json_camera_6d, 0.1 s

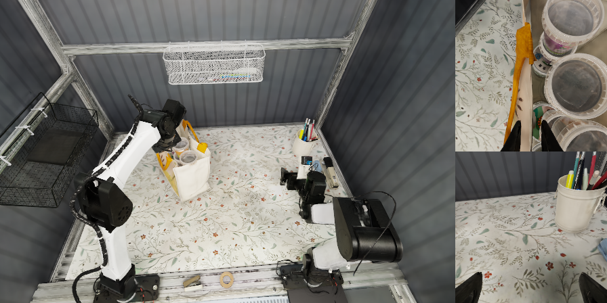R 279 80 873, -7 -51 86, 100 2 9, 92. L -250 -26 812, -33 21 92, 80 -46 39, 21. Camera 825, -1 -65 -76
{"right": {"position": [0.279, 0.080, 0.873], "rotation": [0.066, -0.862, -0.502, 0.996, 0.024, 0.090], "gripper": 0.092}, "left": {"position": [-0.250, -0.026, 0.812], "rotation": [-0.506, -0.863, 0.011, 0.797, -0.462, 0.389], "gripper": 0.021}}

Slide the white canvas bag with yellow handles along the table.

{"right": {"position": [0.279, 0.080, 0.873], "rotation": [0.066, -0.862, -0.502, 0.996, 0.024, 0.090], "gripper": 0.092}, "left": {"position": [-0.254, -0.023, 0.826], "rotation": [-0.506, -0.862, 0.024, 0.803, -0.461, 0.378], "gripper": 0.021}}
